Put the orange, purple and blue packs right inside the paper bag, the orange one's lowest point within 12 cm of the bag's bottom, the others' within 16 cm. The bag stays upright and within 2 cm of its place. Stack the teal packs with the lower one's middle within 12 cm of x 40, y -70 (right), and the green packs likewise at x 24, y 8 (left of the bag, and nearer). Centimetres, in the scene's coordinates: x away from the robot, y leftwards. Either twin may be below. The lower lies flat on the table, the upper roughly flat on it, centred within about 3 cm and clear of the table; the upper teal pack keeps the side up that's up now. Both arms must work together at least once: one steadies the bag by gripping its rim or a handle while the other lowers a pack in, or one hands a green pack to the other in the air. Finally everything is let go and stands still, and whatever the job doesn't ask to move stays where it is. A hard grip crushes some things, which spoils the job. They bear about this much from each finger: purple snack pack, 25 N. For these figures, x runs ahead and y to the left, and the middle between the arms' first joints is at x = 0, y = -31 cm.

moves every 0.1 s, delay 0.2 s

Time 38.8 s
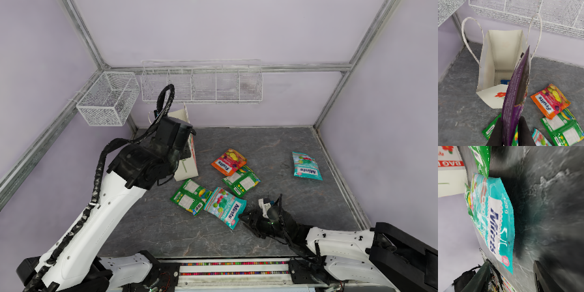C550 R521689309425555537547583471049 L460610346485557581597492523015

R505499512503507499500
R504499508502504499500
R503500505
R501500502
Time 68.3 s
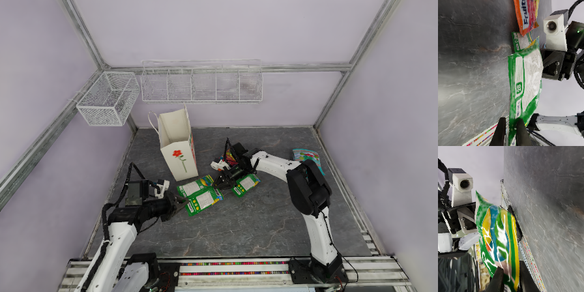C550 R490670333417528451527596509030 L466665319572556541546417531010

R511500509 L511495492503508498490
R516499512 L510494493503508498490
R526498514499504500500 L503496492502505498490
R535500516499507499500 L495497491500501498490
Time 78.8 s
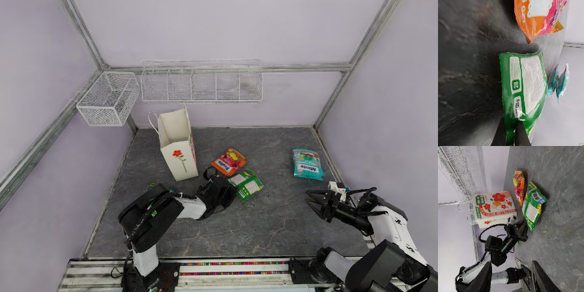C550 R579656320425527561517596478045 L519690342562558552544419538008

L499472502502498498492
L498484500
L498488499
L500485500
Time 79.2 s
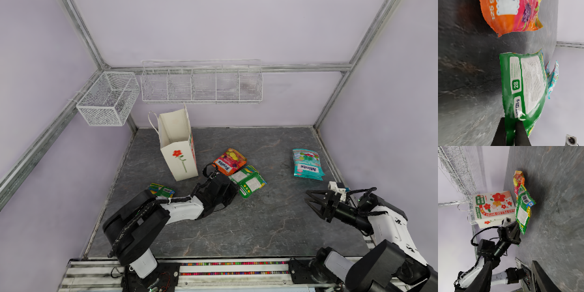C550 R579656320425527561517596478045 L519682342562557554543418538008

L501483502503500497492
L501482502503500497492
L502483502503500497492
L502486502503500497492
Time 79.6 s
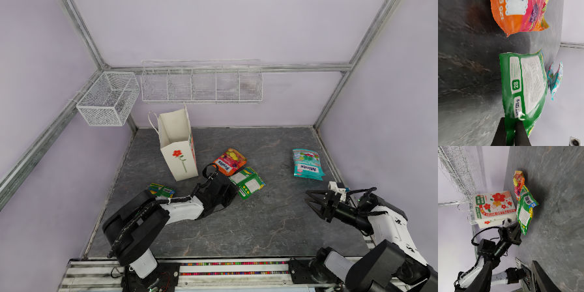C550 R579656320425527561517596478045 L519683341561559553544419539008

L501493502
L501498501
hold
hold
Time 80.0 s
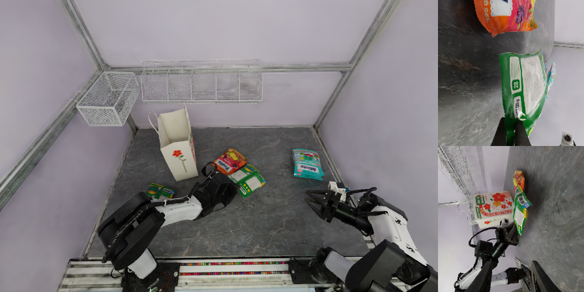C550 R579656320425527561517596478045 L519679341562556554542417537008

L494498497500500499492
L488496494499500499492
L469492484496500497492
L452492474493500496492
L434495466489499496492
L430497460487500496492
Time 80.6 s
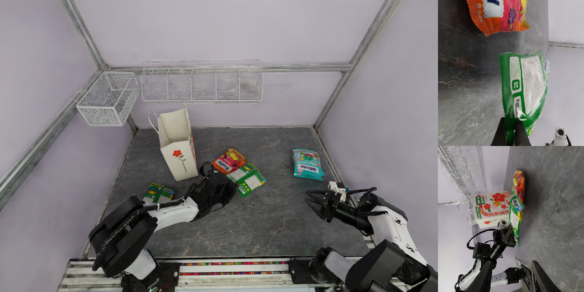C550 R579656320425527561517596478045 L515674340564553555539415536008

L432500456485502496492
L436505453483504496492
L442511453482505497492
L449517452481507499492
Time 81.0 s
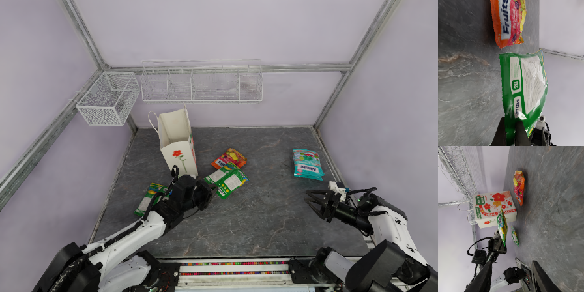C550 R579656320425527561517596478045 L493664332566548558528413541008

L456521453481508499492
L461522454481508498492
L466520456482508497492
L471514459484509495492
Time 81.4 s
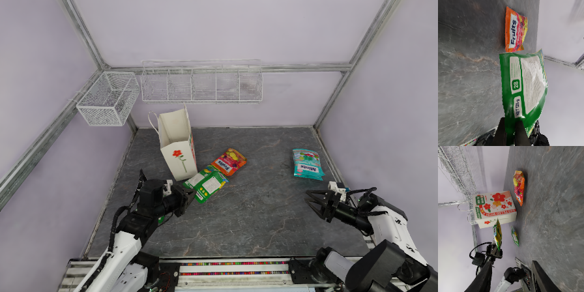C550 R579656320425527561517596478045 L470661324565550558522416549008

L476506463488509494492
L479501466491508492492
L482501467492508491492
L484503469492507490492
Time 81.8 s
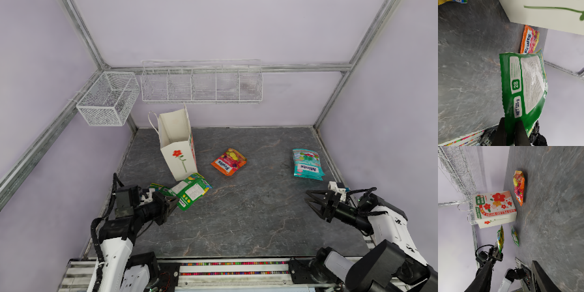C550 R579656320425527561517596478045 L456661318561555557521419555008

L481502471494504489492
L478500474498501488492
L474502481502495488492
L473503489507491489492
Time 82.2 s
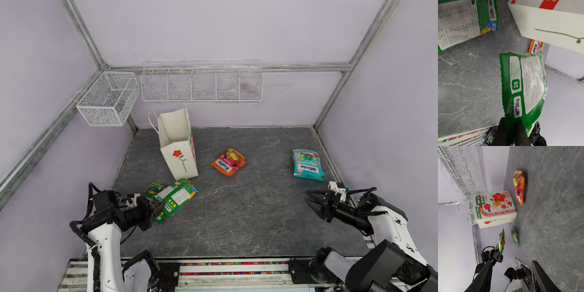C550 R579656320425527561517596478045 L444663314559559556519423560008

L479505498510489490492
L484507506513486491492
L490510510512486489492
L490511512512484489492
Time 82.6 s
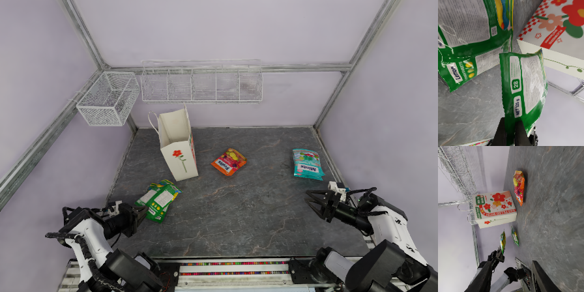C550 R579656320425527561517596478045 L428667313548557567514420558008

L489509513511485489492
L489508513511485489492
L491512512510487488492
L493516510509489488492
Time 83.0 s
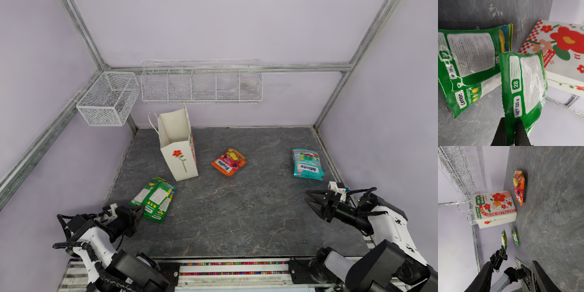C550 R579656320425527561517596478045 L423672316536552577509415553008

L498522507508493488492
L502526504506496488492
L506524501505499488492
L509518500505500489492
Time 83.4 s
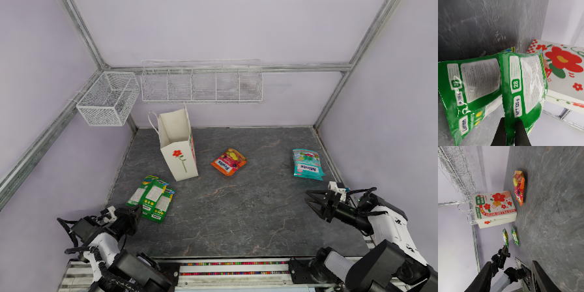C550 R579656320425527561517596478045 L417679319526547584503412548008

L511509499505501491492
L512503498505502491492
L515502497503502489492
L517503496502502488492
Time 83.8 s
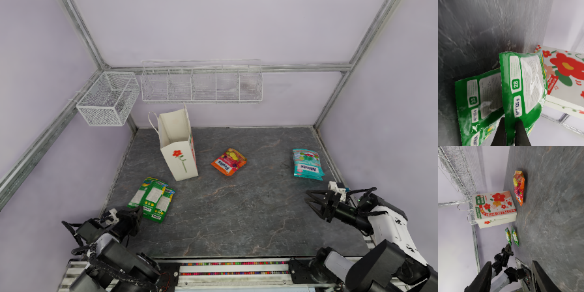C550 R579656320425527561517596478045 L416683320524545586502411546008

L517503495502502487492
L518504495502503487492
L517503495501503488492
L513501496501502491492
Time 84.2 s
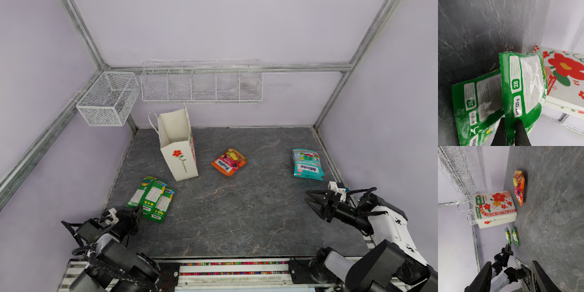C550 R579656320425527561517596478045 L416684320526544586500411545008

L509499498501502495492
L505499499501501497492
L502499499
hold
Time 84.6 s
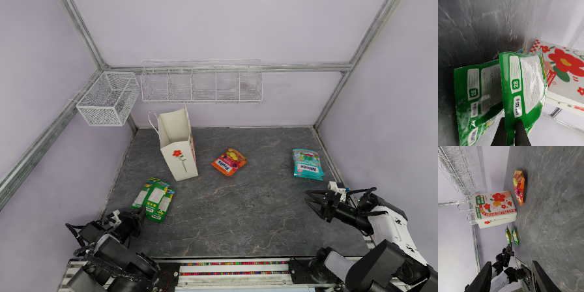C550 R579656320425527561517596478045 L419684319530541586494411545008

hold
hold
hold
hold
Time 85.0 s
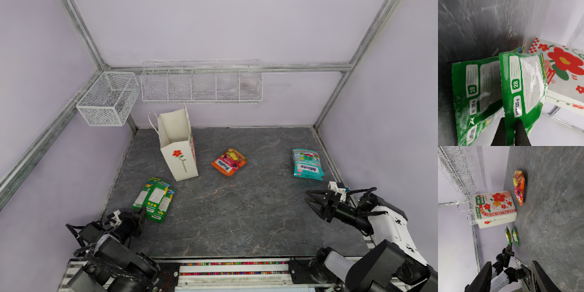C550 R579656320425527561517596478045 L420684319531540586493411544008

L499500500500500501514
L499500500499499501510
L499500500499499501524
L498500499499499501515
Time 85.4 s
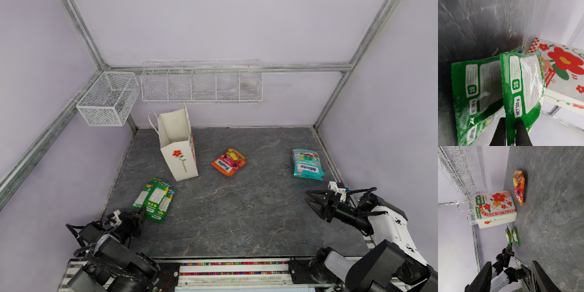C550 R579656320425527561517596478045 L420684319531540586493410544014

L498501497498499501520
L497501496498499500511
L496501492498499500508
L494499489
